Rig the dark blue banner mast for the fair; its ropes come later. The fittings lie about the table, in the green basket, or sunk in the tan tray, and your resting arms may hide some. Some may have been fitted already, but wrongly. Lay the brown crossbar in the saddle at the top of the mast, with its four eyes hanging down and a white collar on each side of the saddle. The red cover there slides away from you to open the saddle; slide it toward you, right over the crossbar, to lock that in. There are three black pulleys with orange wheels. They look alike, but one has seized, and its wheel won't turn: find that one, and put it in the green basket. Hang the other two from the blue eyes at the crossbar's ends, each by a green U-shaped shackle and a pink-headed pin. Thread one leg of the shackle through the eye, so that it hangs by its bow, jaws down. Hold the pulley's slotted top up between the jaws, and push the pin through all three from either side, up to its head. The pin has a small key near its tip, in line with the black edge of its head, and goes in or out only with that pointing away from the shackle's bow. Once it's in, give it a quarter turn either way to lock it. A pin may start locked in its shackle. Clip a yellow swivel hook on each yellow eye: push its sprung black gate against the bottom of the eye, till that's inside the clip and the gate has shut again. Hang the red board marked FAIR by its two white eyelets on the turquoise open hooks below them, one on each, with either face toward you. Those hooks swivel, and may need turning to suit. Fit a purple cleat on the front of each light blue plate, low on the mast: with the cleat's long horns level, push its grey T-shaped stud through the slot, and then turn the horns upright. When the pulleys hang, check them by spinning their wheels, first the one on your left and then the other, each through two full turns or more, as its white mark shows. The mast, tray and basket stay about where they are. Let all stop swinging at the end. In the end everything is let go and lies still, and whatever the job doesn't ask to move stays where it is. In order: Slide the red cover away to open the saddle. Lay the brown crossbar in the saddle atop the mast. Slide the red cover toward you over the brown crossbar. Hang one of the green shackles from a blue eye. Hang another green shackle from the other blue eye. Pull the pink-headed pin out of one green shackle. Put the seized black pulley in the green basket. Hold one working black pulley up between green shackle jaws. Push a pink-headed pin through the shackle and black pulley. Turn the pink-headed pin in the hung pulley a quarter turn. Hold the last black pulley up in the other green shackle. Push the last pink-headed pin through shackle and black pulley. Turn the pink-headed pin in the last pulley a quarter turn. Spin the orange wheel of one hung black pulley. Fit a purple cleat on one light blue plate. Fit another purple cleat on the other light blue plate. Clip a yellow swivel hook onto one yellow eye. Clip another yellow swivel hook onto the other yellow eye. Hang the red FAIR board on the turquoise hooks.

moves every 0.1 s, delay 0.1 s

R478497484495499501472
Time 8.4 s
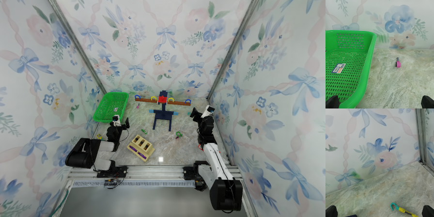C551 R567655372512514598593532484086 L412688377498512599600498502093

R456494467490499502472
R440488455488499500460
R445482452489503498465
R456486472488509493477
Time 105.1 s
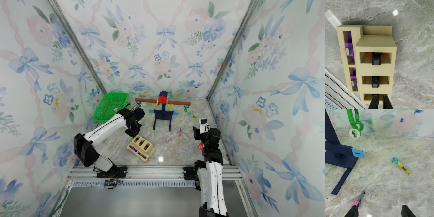C551 R559669346486542590599499516047 L449685337501600500555500584008

L502493502502502499500
L502493502502501499500
L502492502502501499500
L497505502502501499528
L492518501502502499528
L490523500502501500524
L491520501502501500509
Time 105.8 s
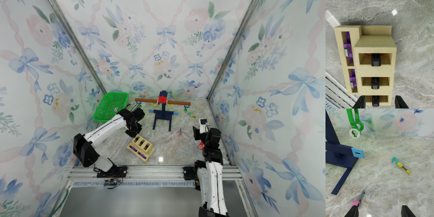C551 R559669346486542590599499516047 L447689336500600499556500583041

L497509505503501499505
L498504506503501499500
L498501504503501499500
L497501503
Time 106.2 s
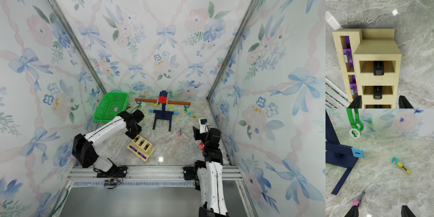C551 R559669346486542590599499516047 L447690337502600501556498583043

L496501501
L496502501
L496501501
L498501501
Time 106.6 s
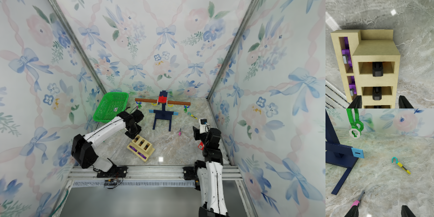C551 R559669346486542590599499516047 L447691337502600502556497583043

hold
hold
hold
hold
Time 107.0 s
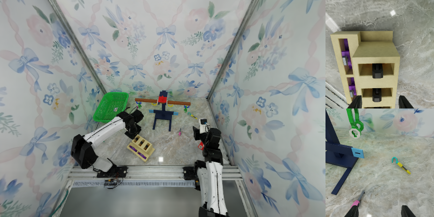C551 R559669346486542590599499516047 L446691337502600502557497582043

L498510499499499501500
L498521498
L498528498498499501500
L500528501
L502522505
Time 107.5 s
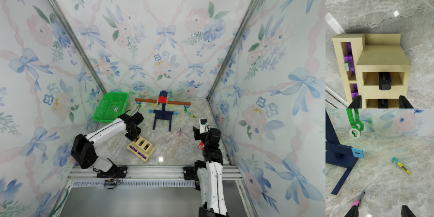C551 R559669346486542590599500516047 L445698336500600500556500583043

L503519505
L503512505
L503508504
L502505503
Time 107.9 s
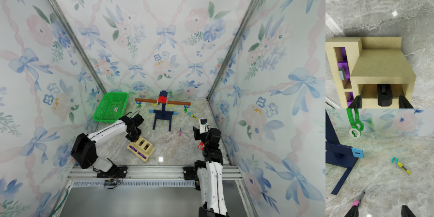C551 R559669346486542590599500516047 L445701337501600502556497583043

L501505501
L501505500
L500505500
L500505500
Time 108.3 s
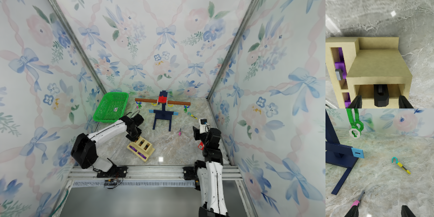C551 R559669346486542590599500516047 L446702337501600502556498583043

L500503500
hold
hold
L501500500499499500465
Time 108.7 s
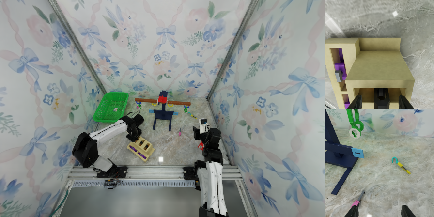C551 R559669346486542590599500516047 L445702337501600501556499583043

L501500500499499500465
L501500500500499500480
L501499500500500500493
L501499500500500500493
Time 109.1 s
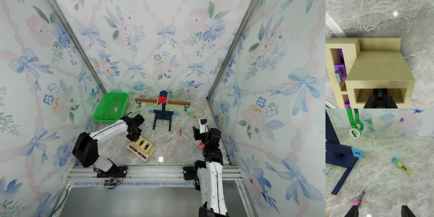C551 R559669346486542590599500516047 L445703337500600501556499583016

L501499500500500500493
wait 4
L500489500
L500478500
L499469500
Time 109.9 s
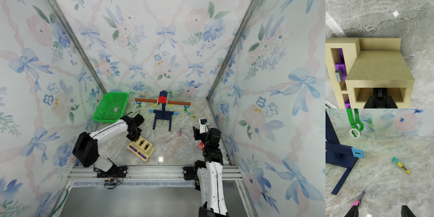C551 R559669346486542590599500516047 L446699337500600500556500583016

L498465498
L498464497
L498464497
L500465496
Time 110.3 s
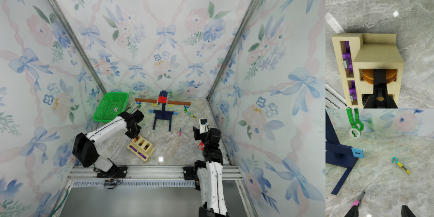C551 R559669346486542590599500516047 L446689338501600501556499583009

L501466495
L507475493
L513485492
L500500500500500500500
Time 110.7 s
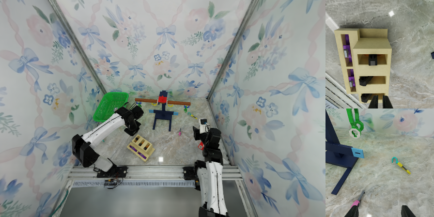C551 R559669346486542590599500516047 L449681339502600503556496583008

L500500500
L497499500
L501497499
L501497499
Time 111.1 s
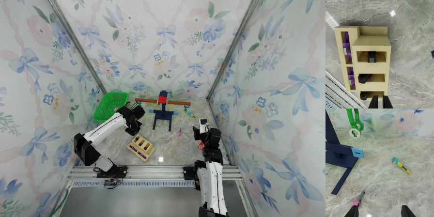C551 R559669346486542590599500516047 L449682339501600502555498584008

L501497499
L496513496500502500533
L490529494499503500533
L489532493499503500522
L492525496501503499500
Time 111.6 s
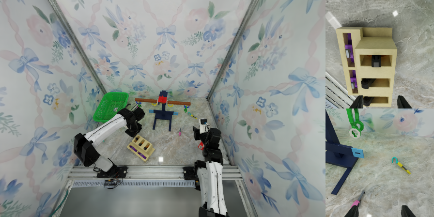C551 R559669346486542590599500516047 L446690336498600497556503583042

L499509503504502497500
L501502503504502496500
L501499503503501497500
L499499501502501498500
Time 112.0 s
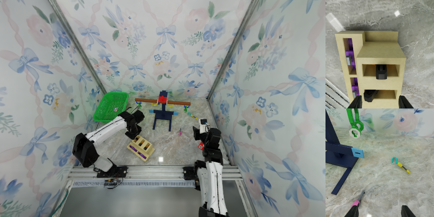C551 R559669346486542590599500516047 L446692337500600500556501583043

hold
L498499499
L498499499
hold
